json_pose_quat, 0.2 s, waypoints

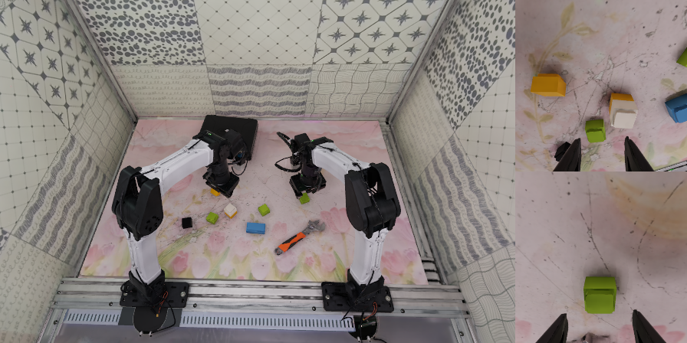R 333 -172 50, -1 0 -100, 37 -93 0, 58. L 305 109 101, -1 0 -100, -56 -83 0, 39. Camera -160 -33 898, 57 3 -82, 2 -100 -2
{"right": {"position": [0.333, -0.172, 0.050], "rotation": [0.001, 0.983, 0.186, -0.005], "gripper": 0.058}, "left": {"position": [0.305, 0.109, 0.101], "rotation": [0.001, 0.956, -0.292, -0.005], "gripper": 0.039}}

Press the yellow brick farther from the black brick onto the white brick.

{"right": {"position": [0.333, -0.172, 0.051], "rotation": [0.003, 0.983, 0.184, -0.004]}, "left": {"position": [0.335, 0.129, 0.096], "rotation": [-0.016, 0.954, -0.296, -0.047], "gripper": 0.058}}
